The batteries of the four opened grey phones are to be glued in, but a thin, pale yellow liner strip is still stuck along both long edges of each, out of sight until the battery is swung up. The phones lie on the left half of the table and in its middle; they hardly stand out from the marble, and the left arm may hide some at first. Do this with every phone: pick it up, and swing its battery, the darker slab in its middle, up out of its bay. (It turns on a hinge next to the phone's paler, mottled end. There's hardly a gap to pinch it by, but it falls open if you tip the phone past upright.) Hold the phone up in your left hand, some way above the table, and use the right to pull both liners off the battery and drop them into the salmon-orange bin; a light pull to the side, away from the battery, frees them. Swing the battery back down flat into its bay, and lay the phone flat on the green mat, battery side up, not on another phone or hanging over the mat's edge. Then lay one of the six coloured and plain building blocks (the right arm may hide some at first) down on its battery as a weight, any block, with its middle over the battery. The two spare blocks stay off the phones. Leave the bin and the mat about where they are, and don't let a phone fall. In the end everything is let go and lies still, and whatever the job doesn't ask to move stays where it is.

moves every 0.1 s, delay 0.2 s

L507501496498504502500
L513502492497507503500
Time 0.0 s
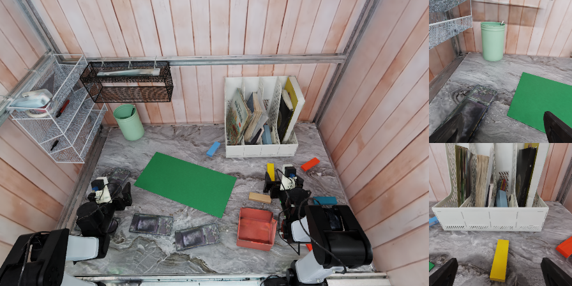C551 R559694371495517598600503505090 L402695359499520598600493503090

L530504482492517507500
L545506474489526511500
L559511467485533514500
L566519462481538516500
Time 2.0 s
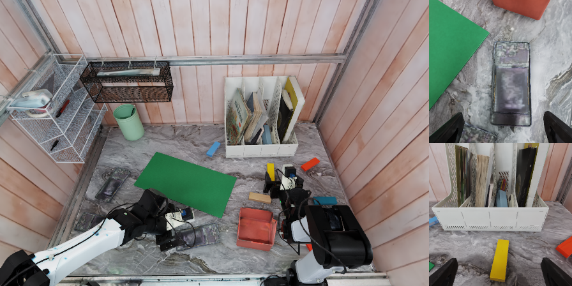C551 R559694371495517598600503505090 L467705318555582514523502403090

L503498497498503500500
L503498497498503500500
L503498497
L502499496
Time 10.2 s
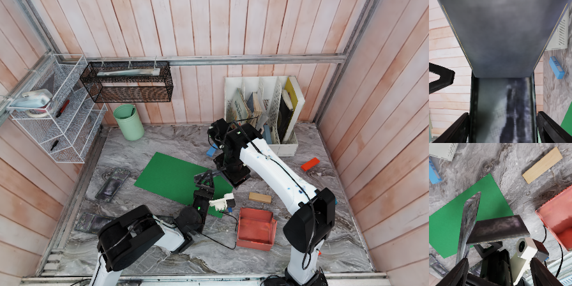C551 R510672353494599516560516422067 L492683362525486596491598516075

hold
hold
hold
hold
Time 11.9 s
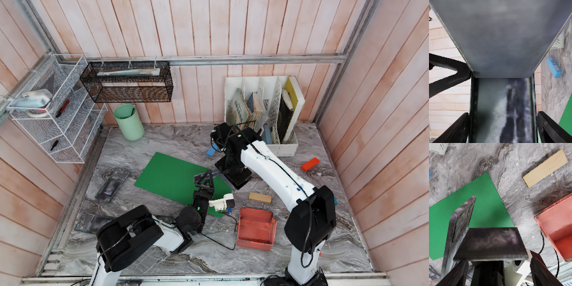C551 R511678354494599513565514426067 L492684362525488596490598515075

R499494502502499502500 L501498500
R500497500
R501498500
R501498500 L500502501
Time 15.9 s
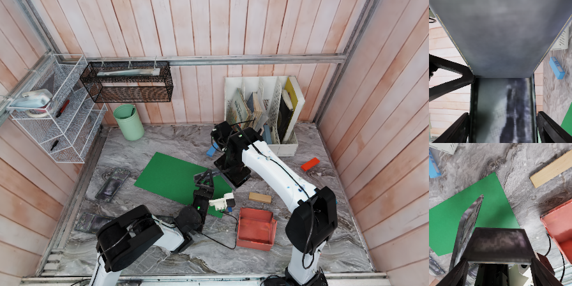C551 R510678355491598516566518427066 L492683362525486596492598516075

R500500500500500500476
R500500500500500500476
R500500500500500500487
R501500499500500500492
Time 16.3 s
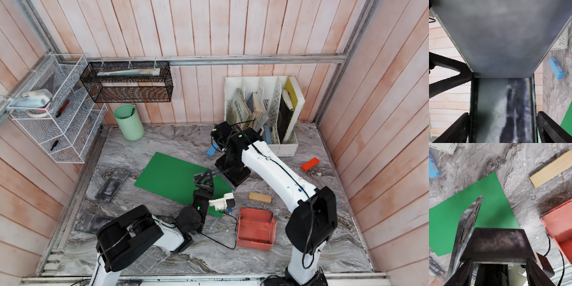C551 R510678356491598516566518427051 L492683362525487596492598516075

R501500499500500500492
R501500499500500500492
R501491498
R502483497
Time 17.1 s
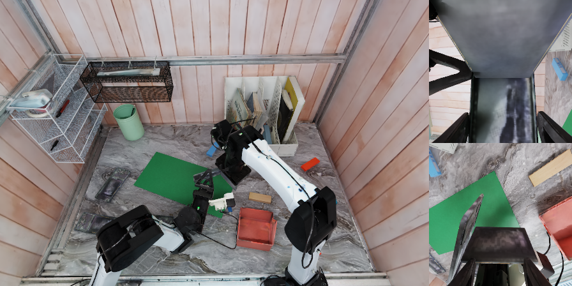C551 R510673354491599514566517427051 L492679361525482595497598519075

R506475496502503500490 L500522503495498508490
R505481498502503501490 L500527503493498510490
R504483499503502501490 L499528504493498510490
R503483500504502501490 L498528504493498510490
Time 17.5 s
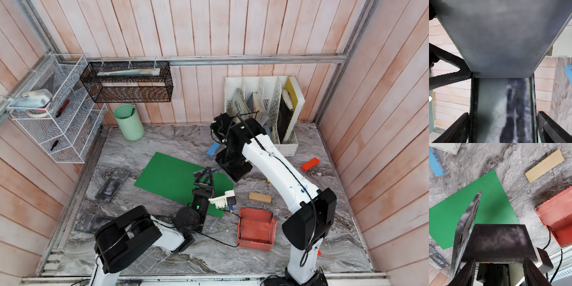C551 R510669353491599513565516425051 L493675361526477594502597523075

R503482500504501501490 L498526504494498509490
R503482500504501502490 L498525504494498509490
R504482500505501502490 L498525504494498509490
R503485501505501502490 L498527504493498510490
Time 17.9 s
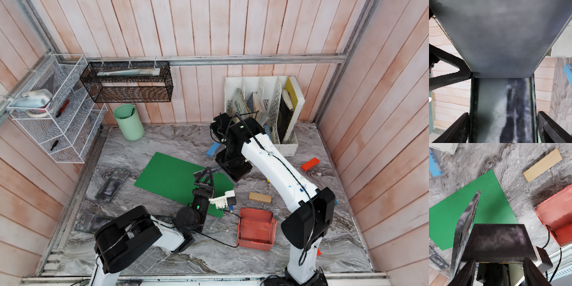C551 R510668353491599513564515425051 L493675360526477594502597523075

R503487501504501501490 L498529504493497510490
R503488501504501501490 L498529504493497510490
R503484500504501501490 L497530504492497511490
R503482499504501501490 L497533504492497512490
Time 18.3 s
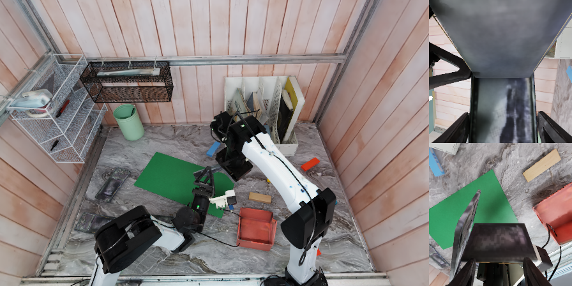C551 R510666353491599513564516425051 L493673360526475593504597525075

R503480499503501501490 L497534504491497512490
R503481499503501501490 L496537504491496513490
R503487500 L495542504490496515490
R502494501 L493547505489495516490
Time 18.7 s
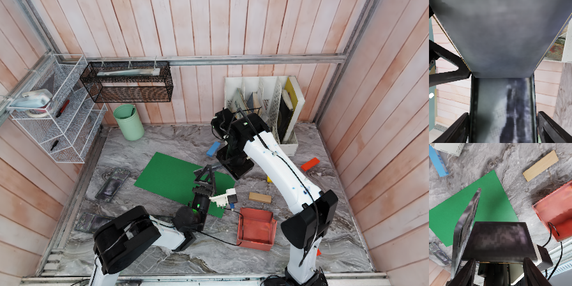C551 R511662352490598515564518425051 L494669360526472592509596527075

R501497503 L492548506489495516490
R500508501 L496515504497498505490
R498520502494499496490 L503471501507501491490
R495526503493498496490 L506455498511503485490
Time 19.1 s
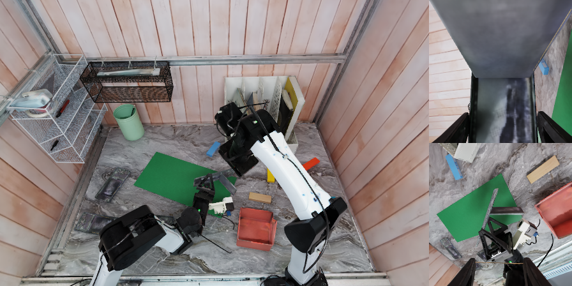C551 R512653351487597523562526426051 L490694362523499597478597507075

R495526503493498496490 L506455498511503485490
R495522503494499496490 L505458498510503485490
R496513503497499499490 L504464497509503487490
R497503502 L503475498507502490490
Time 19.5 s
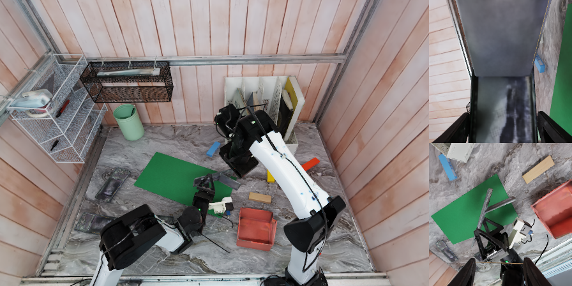C551 R512659352491598517563519424051 L491689362523494597483598510075

R499498499 L501487498504502494490
R499497499 L501496499502501497490
R499497498
R500497498 L500503499
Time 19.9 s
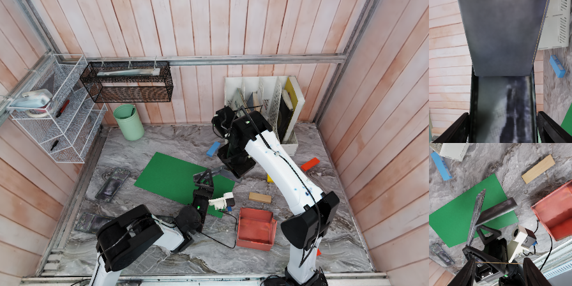C551 R512661353492598516563518424051 L491682362524486596492598517075

R500497498 L500505500
R500497498 L500506500
R501497498 L500506500
R501497499 L500506500
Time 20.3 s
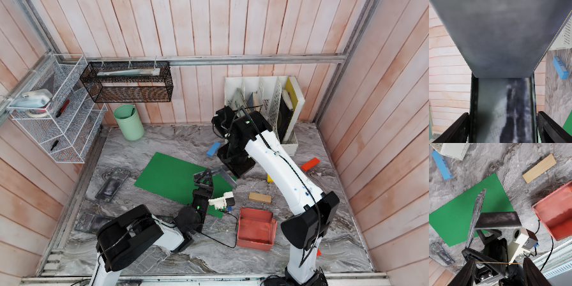C551 R511661353491598516563518425051 L491681362524485596493598518075

R501497499 L500506500
R501498499 L500506500
L500505500
L500505500
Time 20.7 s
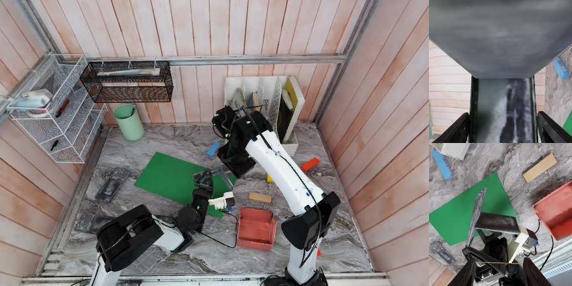C551 R511660352490598517563519425051 L491681362524485596493598518075

L500505500
L500505500
L500505500
R506500493501497499490 L500505500497501496490
R512501486502493499490 L500505500496501491490
R527500468506485498490 L501504500492504476490
R538498456511478498490 L502504500489506464490
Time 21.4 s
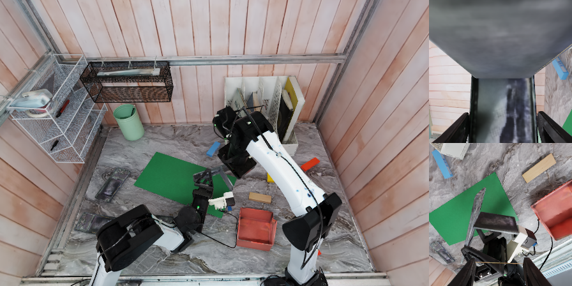C551 R513661350491598516565518426051 L491681362524485596496599517075

R542504452514473498490 L502503499485508447490
R541510455516470499490 L503502499482510435490
R529533471516471498490 L503501499480511426490
R518553484514472497490 L502499500479511421490
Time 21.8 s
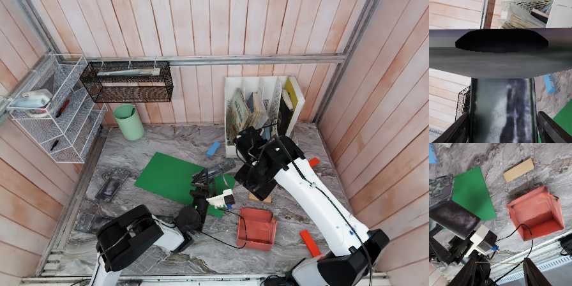C551 R528662331487597522580523444051 L492682362525486596538593504075

R506565497512475497490 L502498500478511419490
R499566505512477499490 L502497501478511418490
R493552511513481501490 L503495500479511417490
R491540513513484503490 L503493500479511417490
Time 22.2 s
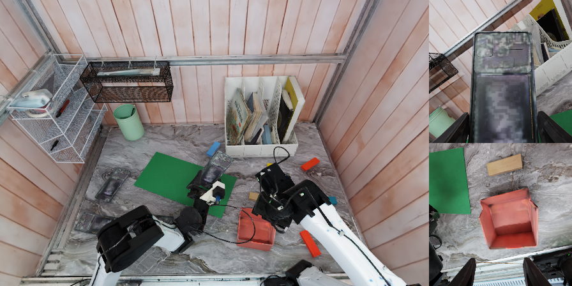C551 R537683321486596525592522466051 L493683361525487596590540482075

R489523516511489504490 L509493498481510416490
R490515516508493503490 L514495496483508416490
R491507514506496503516 L519497494485506417490
R492505511504498502516 L520503493486504419490
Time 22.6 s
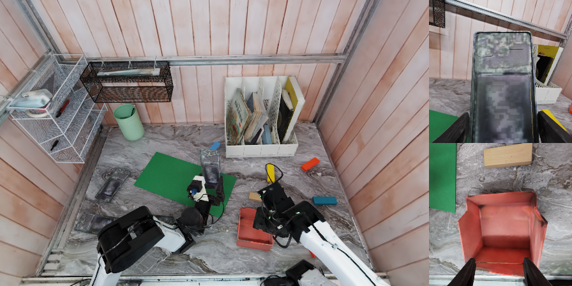C551 R536695321482594530595524479051 L495682361524486596587459473075

R494503508503499502512 L516505493487502426490
R495501506 L511503495488500432490
R496501505 L507501497490499444490
R496501504 L504502499492499453490
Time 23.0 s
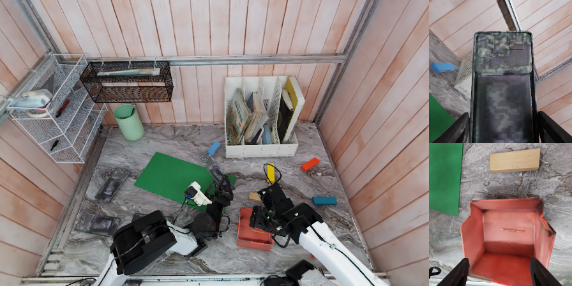C551 R535696323481593532595526481065 L503683357517484597533408479075

R496501504 L502504500493499467490
R497502503 L502507500494499478490
R498501502 L501507500496498489490
R498502501 L502507501497498496490
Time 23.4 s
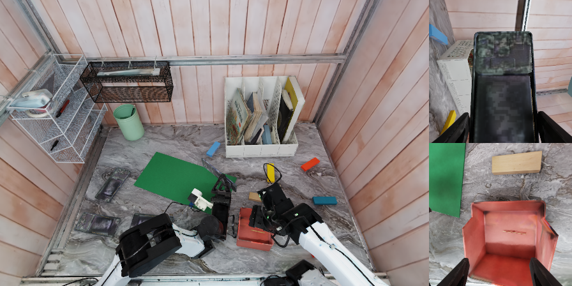C551 R535696324480592533594527482065 L504682356510483598491402484075

L502508502497498501490
L502507502498499503490
L502506501498499504490
L502506501498499505490
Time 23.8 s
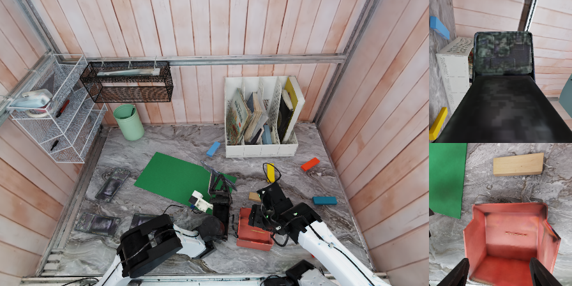C551 R535696324480592533594527482065 L504682356508484598484402485075

L502506501498499505490
L502506501498500505490
L502504500499500504490
L501503500
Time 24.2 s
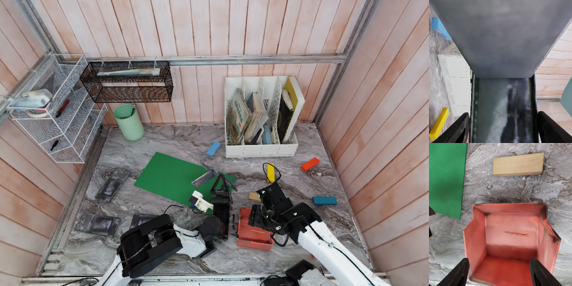C551 R535696324480592533594527482065 L505683357508485599486402486075

hold
hold
hold
hold
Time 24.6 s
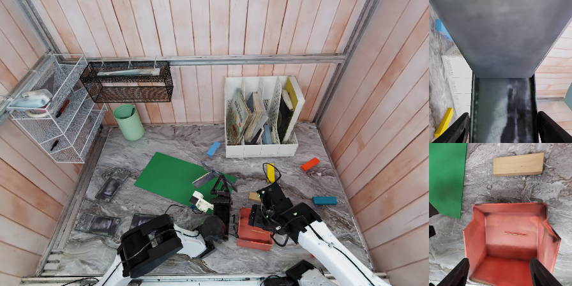C551 R535696324480592533594527482065 L505684357508486599488402487075

hold
hold
hold
hold
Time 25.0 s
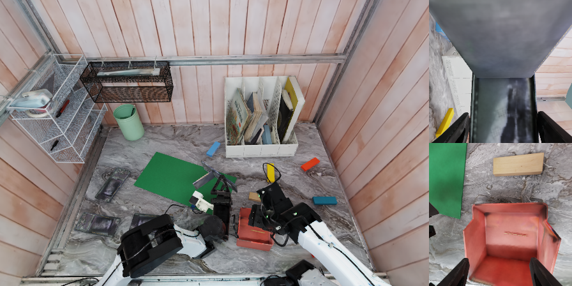C551 R535696324480592533594527482065 L505684357508486599489401487075

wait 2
R501492500500499499500
R501484500501497498500
R500460500502494496500
R499438502505491495500
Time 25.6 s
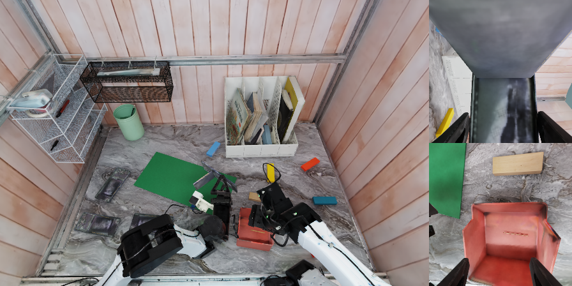C551 R535696323481593532595526481065 L505684357508486599489401487075

R499420502506488494500
R504418498505486490500
R502429498504485487500
R499440498503484485500
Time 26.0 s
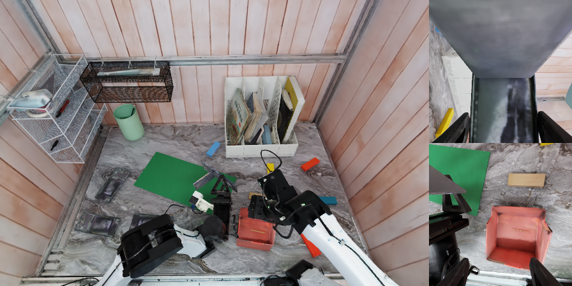C551 R532673327478590537596527492065 L505684357508486599489402487075

R484463506503482483500
R471478515505481483500
R454495526507480482500
R445502535510479483500
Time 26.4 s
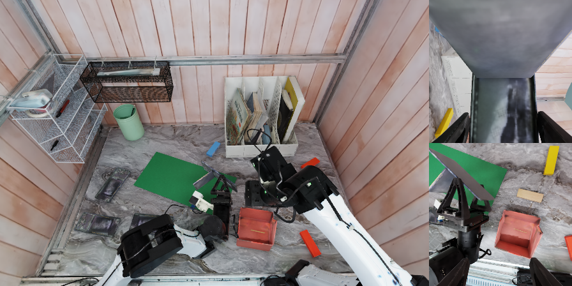C551 R525657329482591536598515512065 L505684357508486599488402487075

R438502542513479485500
R434500547515478487500
R434496547516479489500
R435495546515479489500
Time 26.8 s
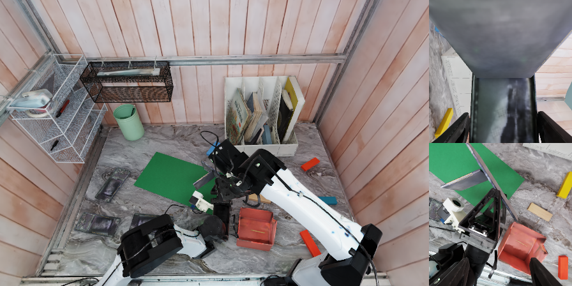C551 R505662339489593535594497535065 L505684357508486599488402487075

R449500538511483489500
R461505532507486489500
R482515522499492488500
R496522515493497487500
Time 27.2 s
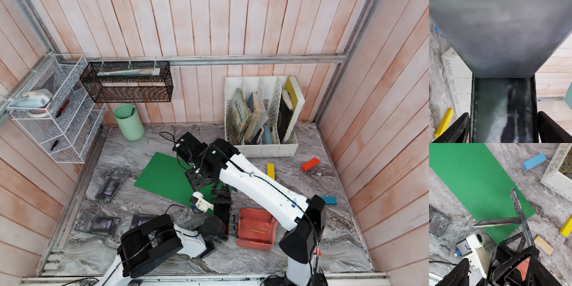C551 R486665351491591541585486551065 L505684357509486599488402487075

R505521508491500488500
R508518504491500490500
R508509501494500494500
R506501500497500497500
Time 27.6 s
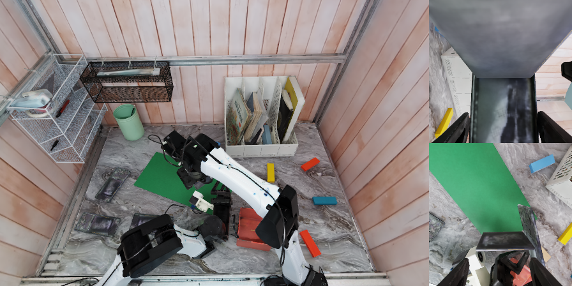C551 R483673355500594534582480554065 L505684357509486599488402487075

R503498499
R502497500
R501497501
R501497501
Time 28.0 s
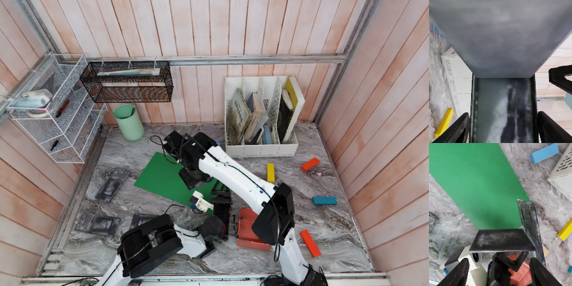C551 R485674354503595531581480554065 L505684357509486599488402487075

R500497502
hold
hold
R501503501
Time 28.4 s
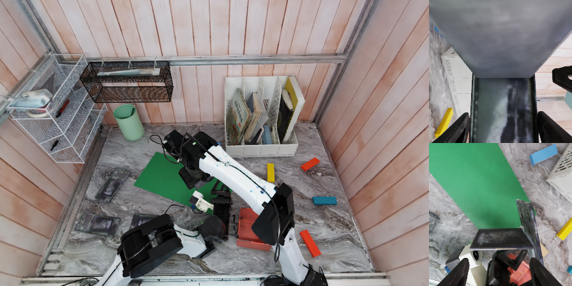C551 R485672355502595532581480555065 L505684357509486599488402487075

R501503500
hold
hold
hold
